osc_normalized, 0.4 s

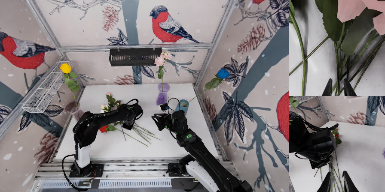R 251 -124 229, 65 68 -33, 63 -73 -26, 23. L 288 57 34, 15 11 -98, 93 -34 11, 20. Camera -120 -74 871, 64 1 -77, -1 -100 -2

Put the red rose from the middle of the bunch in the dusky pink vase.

[0.000, 0.000, 0.000, 0.000, 0.000, 0.000, 0.48, 0.005, 0.000, 0.001, 0.000, 0.000, 0.000, 0.66]
